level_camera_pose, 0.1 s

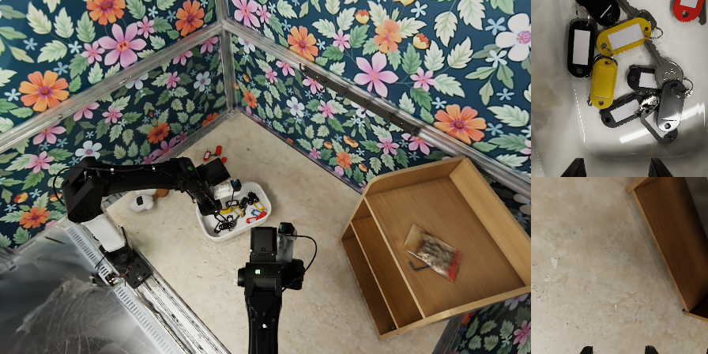R 80 796 242, 50 82 30, 86 -43 -27, 33. L -170 922 495, 17 98 10, 38 3 -92, 37. Camera 1010, 0 83 56, 100 0 0
R520699310550582530586457473033 L457731374517598510538503408037

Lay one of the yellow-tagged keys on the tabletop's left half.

R520699311550582530586457473034 L459730377519597516550505413037
